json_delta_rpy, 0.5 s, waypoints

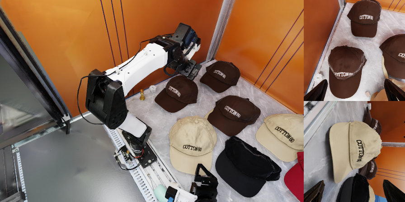R 100 55 78, 55 74 -38, 29 27 92, 90. L 307 390 239, 64 17 -75, 25 -97 -1, 90. Camera -129 0 700, 35 54 -77, 83 -55 0

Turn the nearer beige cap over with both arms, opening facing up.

{"right": {"position": {"x": 0.1, "y": 1.3, "z": 3.1}, "rotation": {"roll": 1.3, "pitch": -0.9, "yaw": -0.2}}, "left": {"position": {"x": -0.5, "y": -0.5, "z": 12.8}, "rotation": {"roll": 0.0, "pitch": -1.7, "yaw": 0.0}}}
